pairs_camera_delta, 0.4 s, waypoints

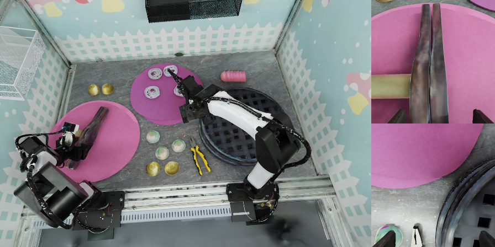R 42 -43 895, -6 12 99, 96 -27 10, 87. L -434 79 912, 26 -31 91, 95 27 -18, 69. Camera 899, -2 -46 -89

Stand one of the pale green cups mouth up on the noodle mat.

R: position x=-109 y=+55 z=+19 rotation rx=-7.1 ry=-0.8 rz=-8.7 grip=-1 | L: position x=-13 y=-7 z=-39 rotation rx=-2.2 ry=-1.7 rz=-0.9 grip=+1
